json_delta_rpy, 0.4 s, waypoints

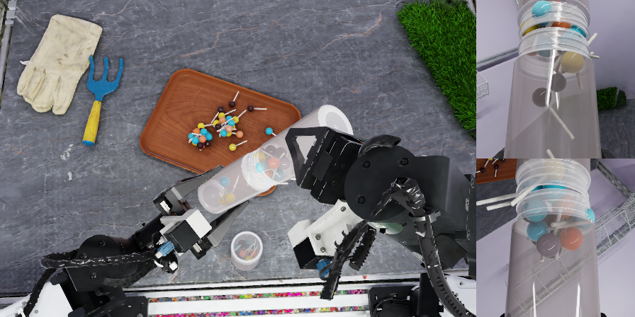R 172 -49 405, 70 43 -56, -2 80 60, 54. L 161 49 274, 53 -82 20, -73 -57 -37, 55. Camera -17 46 864, 35 -2 -94, -4 -100 1

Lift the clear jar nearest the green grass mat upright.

{"right": {"position": {"x": -0.3, "y": 0.0, "z": 1.5}, "rotation": {"roll": 0.1, "pitch": 0.0, "yaw": 0.1}, "grip": 0.14}, "left": {"position": {"x": -0.2, "y": -1.3, "z": -1.8}, "rotation": {"roll": 0.1, "pitch": -0.4, "yaw": 0.6}, "grip": 0.14}}
